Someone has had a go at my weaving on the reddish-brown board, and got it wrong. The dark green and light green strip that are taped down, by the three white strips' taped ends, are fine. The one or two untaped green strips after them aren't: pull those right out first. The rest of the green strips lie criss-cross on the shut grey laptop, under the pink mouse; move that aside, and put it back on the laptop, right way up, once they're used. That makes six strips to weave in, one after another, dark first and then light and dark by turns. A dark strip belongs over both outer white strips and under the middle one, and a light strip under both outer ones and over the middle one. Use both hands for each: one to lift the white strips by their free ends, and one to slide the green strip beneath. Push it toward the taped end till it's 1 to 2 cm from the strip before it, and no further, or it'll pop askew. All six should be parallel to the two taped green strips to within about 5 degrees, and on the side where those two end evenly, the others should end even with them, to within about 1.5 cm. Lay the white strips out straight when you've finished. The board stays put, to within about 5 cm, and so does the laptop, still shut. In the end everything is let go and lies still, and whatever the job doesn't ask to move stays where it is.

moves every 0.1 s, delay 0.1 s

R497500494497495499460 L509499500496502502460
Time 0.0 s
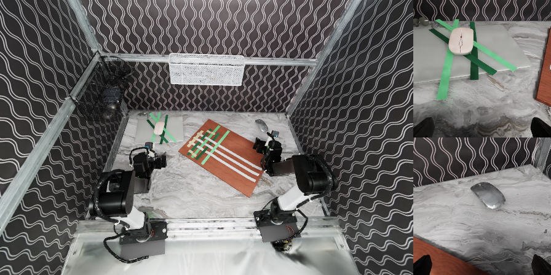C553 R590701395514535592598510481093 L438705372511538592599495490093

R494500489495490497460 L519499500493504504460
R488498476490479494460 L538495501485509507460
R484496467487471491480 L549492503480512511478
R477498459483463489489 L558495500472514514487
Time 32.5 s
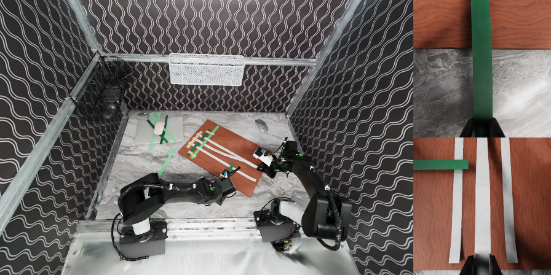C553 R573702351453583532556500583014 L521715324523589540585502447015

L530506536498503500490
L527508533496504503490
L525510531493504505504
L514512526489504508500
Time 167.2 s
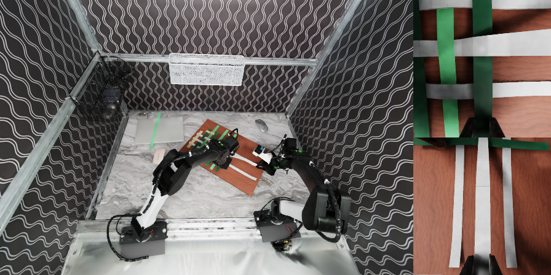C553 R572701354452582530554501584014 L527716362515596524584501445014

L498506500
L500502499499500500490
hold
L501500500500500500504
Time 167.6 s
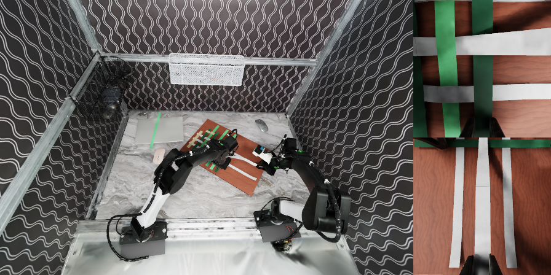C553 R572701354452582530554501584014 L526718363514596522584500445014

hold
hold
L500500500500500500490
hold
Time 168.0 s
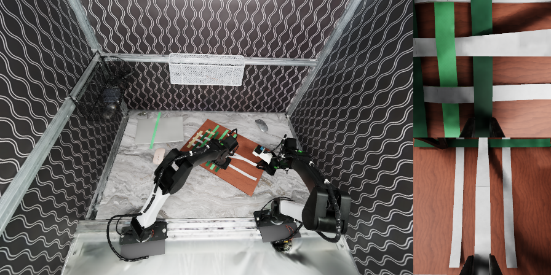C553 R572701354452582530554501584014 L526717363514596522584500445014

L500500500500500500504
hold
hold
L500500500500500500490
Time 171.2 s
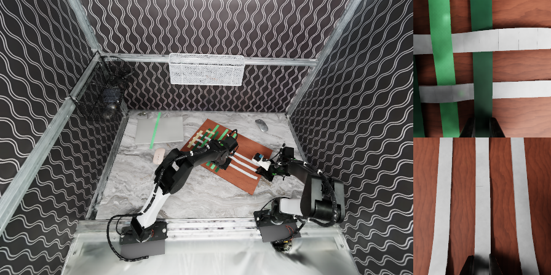C553 R576717354453582532554498584014 L526719363515596523583500445014

R498501496 L499498499
R498501496 L499498499500500500490
R498501496 L499498499
R499501497 L499498499500500500504
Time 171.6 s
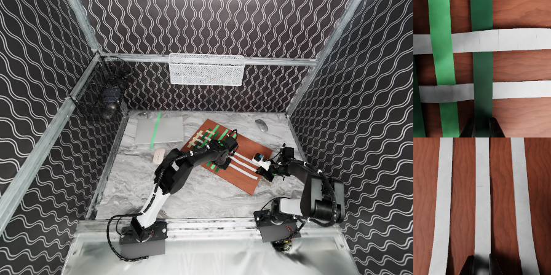C553 R576717353453582532555499584014 L526719363515596523583500445014

R499501498 L499498500
R499500498
L500498500500500500490
hold
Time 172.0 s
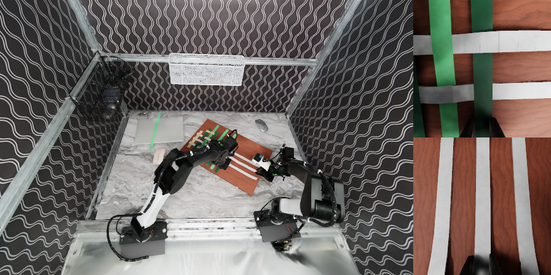C553 R575717352452582531554500584014 L526719363515596523583500445014

L500498500500500500504
hold
hold
L501498500500500500490
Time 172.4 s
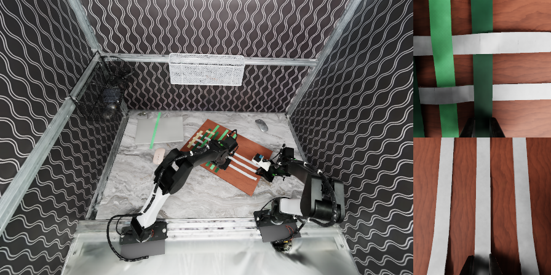C553 R575717352452582530554501584014 L526719362515596522583500445014

hold
L501498501500500500504
R501500502500500500521 L500498501500500500514
R501500502500500500521 L500498501500500500510
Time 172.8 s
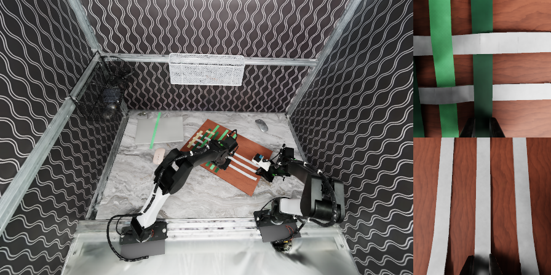C553 R575717352452582530554501584017 L526719362515596522583500444016

R502500503501501499513 L501498501500500500506
R504500506502501498500 L503498502
R504499506502501498500 L503498503
R504499507502501498500 L502500502
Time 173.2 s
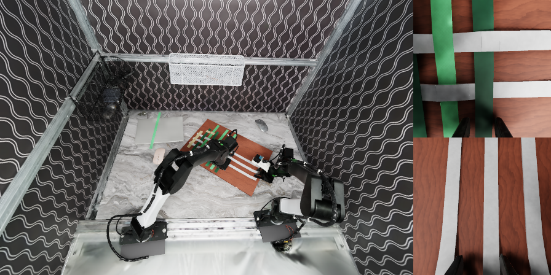C553 R574718350450582528553504585034 L526718362514597522583500444024

R504499506502501498500 L501502501
R503499505 L500492500
R503499504 L500483500
R503492503 L493476503500499500500
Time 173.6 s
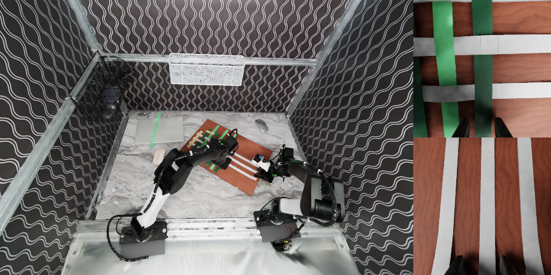C553 R575718351451582529553502585034 L526717363515596522583500444024

R502484502 L486472505500498500500
R498480497 L466477511500495500500
R495479491 L450482519500492500500
R488487479 L431489526499489501500
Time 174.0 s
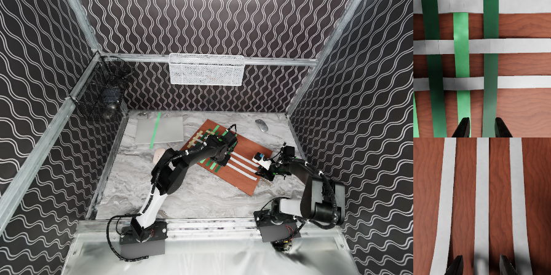C553 R575714352452582531554499584034 L522710365515596523585499447024

R483494471 L421495528499488501500
R484506472496501501500 L418498529499488501500
R488515475495502501500 L419498528499489501500
R494519485495503500500 L422497530500490500500
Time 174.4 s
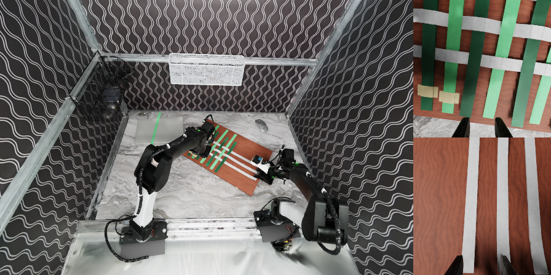C553 R571711346451581532552498585034 L496707374510597524592500461024

R498517493497503500500 L423498529500490499500
R500512499 L422501528500490500500
R500510501 L422503527499490500500
R500508500 L423506527499491500500
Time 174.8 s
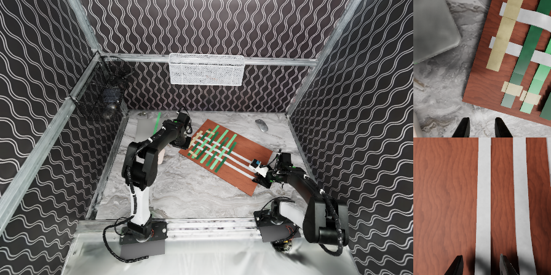C553 R570716343452582530553501585034 L469706384506597525597500476024

R500505500 L424509528499491499500
R500503500 L428514529498491500500
R500503499 L431522526496492500500
R500503498 L442525520495493500500
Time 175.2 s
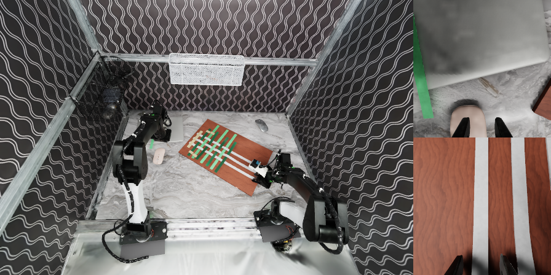C553 R570717344452582531554500584034 L442704393502596528600501490024

R500503497 L451523515496495499500
R500503497 L466519510496497499500
R500502498 L477517507496498499500
L489515503496500499500
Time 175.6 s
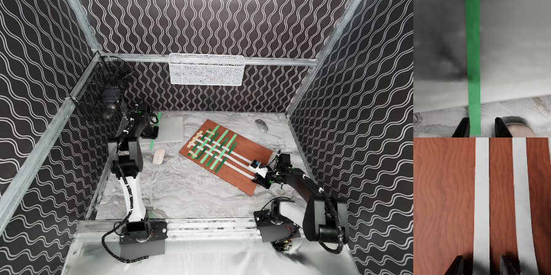C553 R570718343452582530554501584034 L426707399499596528600501498024

L496515499496500498500
L499515496496501498500
L499515497496500498500
L499514497496500499500
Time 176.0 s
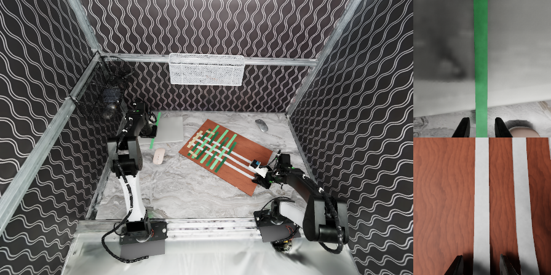C553 R570718343452582530554501584034 L424707400500596528600501498024

L498515497496500499500
L498513497497500499500
L498508498
L500503499
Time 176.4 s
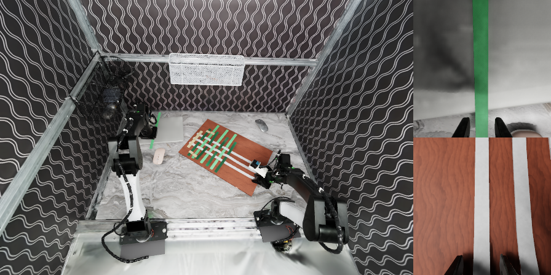C553 R570718343452582530554501584034 L424711399500597525600500498024

hold
hold
L501502499
L501501499
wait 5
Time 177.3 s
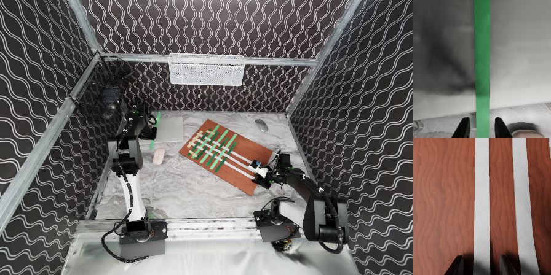C553 R570718343452582530554501584034 L424711399501597524600500499024

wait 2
L501505503
L501511505
L500515505
L500519505
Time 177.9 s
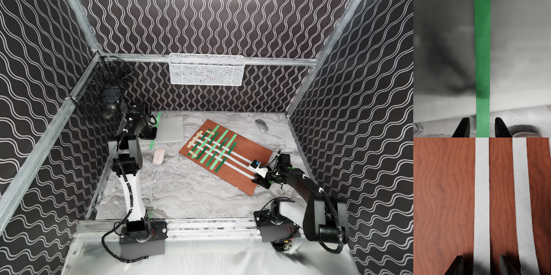C553 R570718343452582530554501584034 L423712400501597525600500499024

L500517502
L500514502
L500511502
L500510503
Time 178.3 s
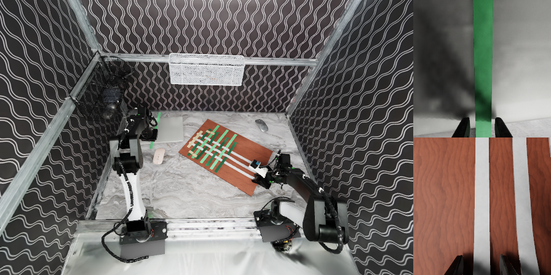C553 R570718343452582530554501584034 L423716400501597524600500499024

L500508502
L500507501
L500505500
L500504500
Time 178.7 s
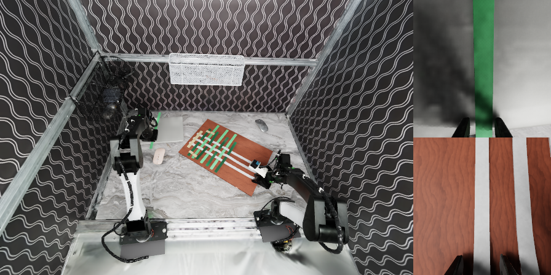C553 R570718343452582530554501584034 L423718401501597525600500499024

L500504499
L500504500
L500504499
L500503499
L500503499
L500503499
L500503499
L500503500
L500503500
L500503499
L500502500499500500484
L500502499499500500484
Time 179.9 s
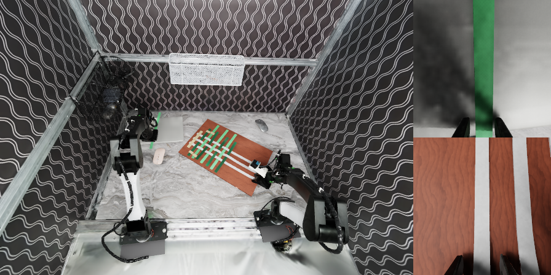C553 R570718343452582530554501584034 L423718401500597525600500499020

L502501499499500499492
L503501499499500499495
L503502499499500499495
L503502499499500499495
L503502499499500499504
L503501499
L503502499
L503501499
R500500500500500500476 L504494499503500498500
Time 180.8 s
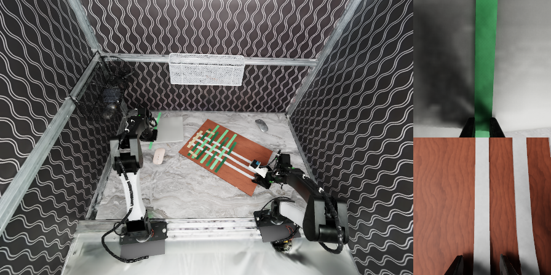C553 R570718343452582530554501584034 L422718401499597525600501499014

R500500500500500500476 L504486499507500498500
R500500500500500500487 L505471499514500498500
L506456499519501497500
L508442498524501497500
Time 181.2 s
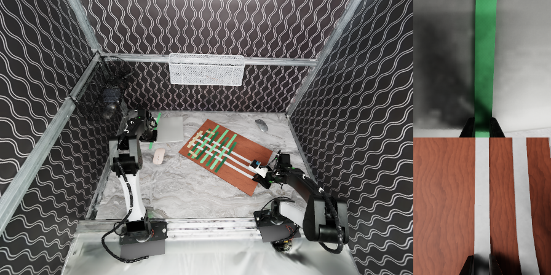C553 R570718343452582530554501584014 L423718399499595530600501499014

L508429503531500498500
R500500500500500500506 L515428502529501499500
L522435498525503499500
L534451486518506499500
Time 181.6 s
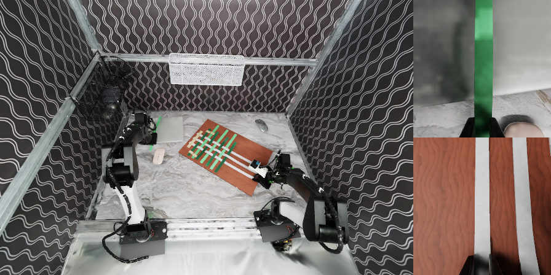C553 R570718343452582530554501584014 L427708393501590544600500497014

L542465472512507499500
L547472461510507499500
L549472459510507499500
L547471459511506499500
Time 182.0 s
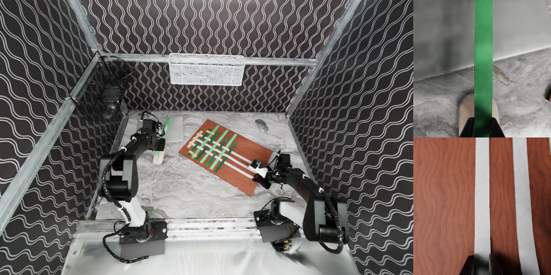C553 R570718343452582530554501584014 L442706381508588547599499487014

L545472460511505499500
L544474460510504499500
L545477459509503499500
L545478458509503499500
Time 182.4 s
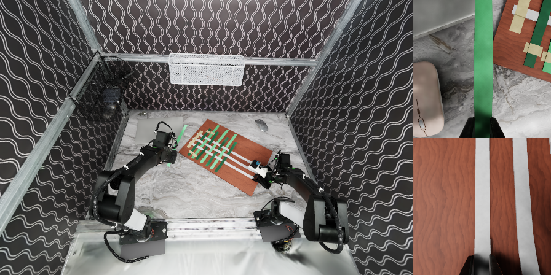C553 R570718343452582530554501584014 L461704365514587548597498474014

L544480456508502499500
L542482456508501498500
L540483456507500498500
L539486455506500498500
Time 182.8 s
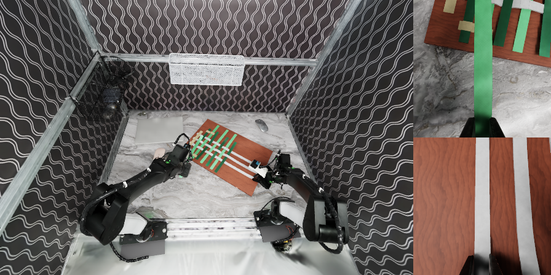C553 R570718343452582530554501584014 L480704348520586548593499463014

L539486455506499498500
L537487455506499498500
L535488454506499497500
L529491455504498498500
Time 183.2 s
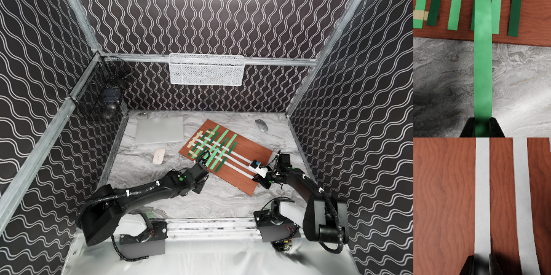C553 R570718343452582530554501584014 L497704330525585546588500452014

L526494455503497498500
L522495456502497498500
L522493456503498497500
R499489501 L519491461503497496500
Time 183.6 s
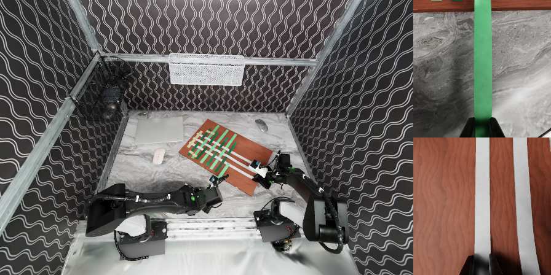C553 R570718343452582530554501584014 L507708311525587542584502445014

R498478502 L517490466503497496500
R495463505 L513488478503495495500
R492454507 L510486487503495495500
R492459506 L506485498504494495500
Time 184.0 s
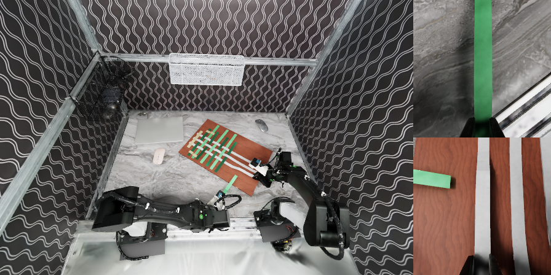C553 R568711344451582531553499585014 L512711297526588540581502442014

R495468504497503500500 L504483505504495495500
R499483501497504499500 L503482508504495495500
R501491500497503499500 L503482509504496496500
R502495500498503499500 L504482508504497496500
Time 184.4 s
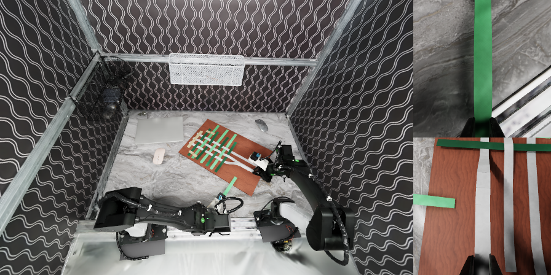C553 R566703346451582530552500585014 L513711295525588540583502444014

R501494500 L504482508504497496500
R501494501 L503484507504498496500
R501493502 L501488505503498497500
R500494502 L500492503502499497500
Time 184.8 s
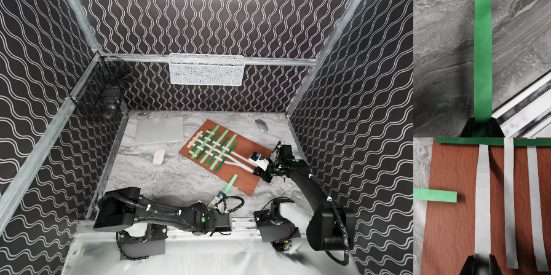C553 R566703345452583529554501584014 L513708297526586543584502445014

R500496502 L501495501
R501498502
R501499502
hold
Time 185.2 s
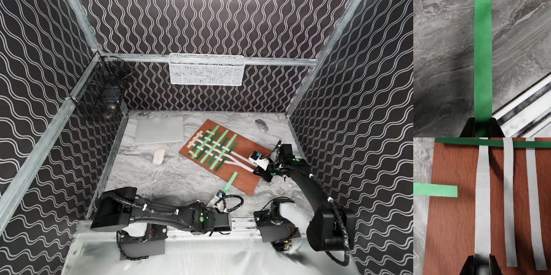C553 R566702345452583529554502584014 L514707298528585545584501446014

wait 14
L501508502
L502515504501500499500
L504522506502500499500
L505527509503500499500
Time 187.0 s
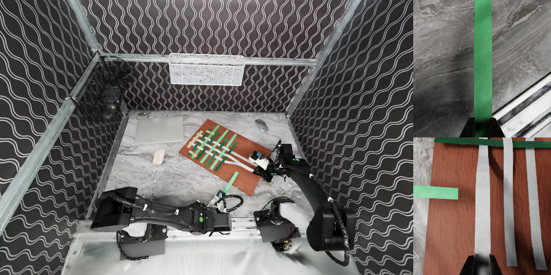C553 R566702345452583529554501584014 L514708298530584545584499446014

L512523518504500500500
L518516526504500500500
L524509534504501499500
L529505537504502499500
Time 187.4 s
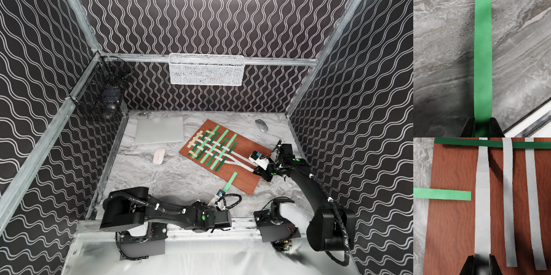C553 R566702346452583530554501584014 L516715303528584547585500448014

L532502535502503498500
L533503531501504499500
R502507498 L527504525499504500500
R505515497 L522505519497504502500
